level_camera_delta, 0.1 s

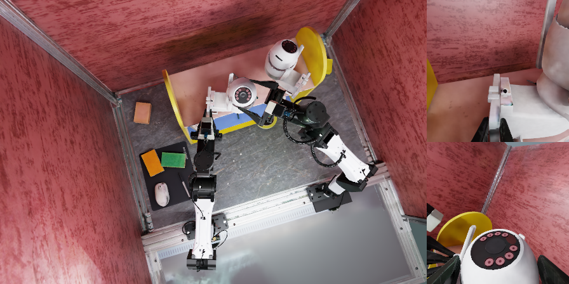R 98 758 252, -93 -18 32, 36 -41 84, 79. L -22 874 229, 6 2 100, 100 1 -6, 9. Camera 1328, 0 99 15, 100 0 0

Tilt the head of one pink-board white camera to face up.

R501498501501500501495 L500500500500500500491
